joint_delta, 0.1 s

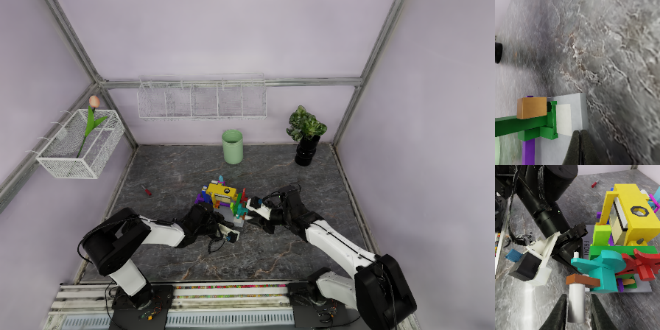R joints 25 67 35 -10 -42 -31, 228 -76 143, 22 84 -50, 97 -25 0, 26. L joints -43 98 31 26 16 74, 254 7 25, 34 -70 -63, -70 26 -67, 0. Camera -117 -55 878, 63 -1 -77, -2 -100 0

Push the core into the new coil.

R502499500501499495499 L490382446501443416500
